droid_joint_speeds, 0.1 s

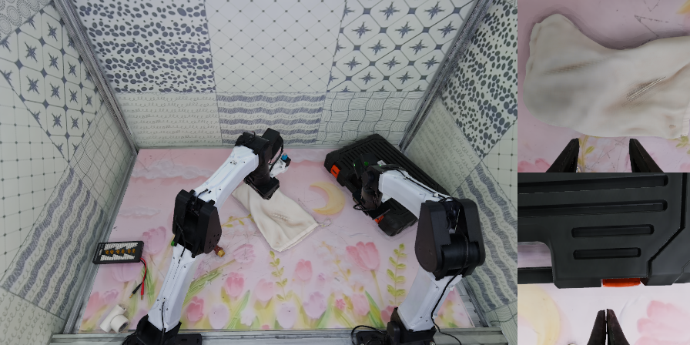R joints 5 105 76 -51 17 68, 374 -316 77, 16 -28 -95, -89 -45 -2, 0. L joints -33 138 137 -80 0 16, 425 34 122, 13 -11 -99, -75 -66 -3, 45. Camera -126 59 883, 64 -1 -77, -2 -100 0

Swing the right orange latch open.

[-0.01, -0.04, -0.06, -0.01, 0.02, -0.01, 1.00, 0.00, 0.00, 0.00, 0.00, 0.00, 0.00, 0.47]
